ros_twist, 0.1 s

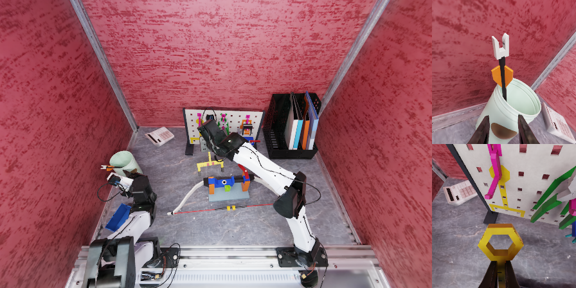R 420 87 255, 71 25 -66, 25 -96 -10, 8. L 284 454 182, 62 78 -8, 73 -53 43, 33. Camera -111 64 879, 63 -2 -77, -1 -100 2

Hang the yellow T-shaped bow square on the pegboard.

right_twist: {linear: {x: 0.064, y: 0.074, z: 0.046}, angular: {x: -0.01, y: -0.68, z: -0.18}}
right_gripper: {position: 0.000}
left_twist: {linear: {x: 0.000, y: 0.000, z: 0.000}, angular: {x: 0.00, y: 0.00, z: 0.00}}
left_gripper: {position: 0.033}
